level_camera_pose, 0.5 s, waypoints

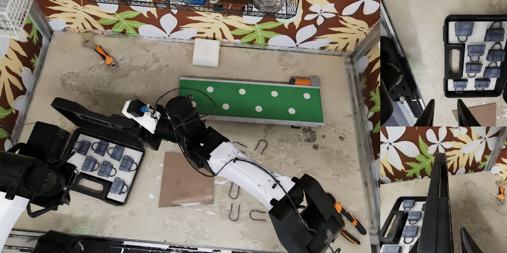R -146 680 279, -91 32 28, 29 -1 96, 40. L -295 698 116, -9 99 6, 30 -3 95, 30. Camera 875, 1 93 37, 100 -1 0
R463670320409532528529499596040 L426675279491599506530497595030

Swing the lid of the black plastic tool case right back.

R469676334407533516531546583040
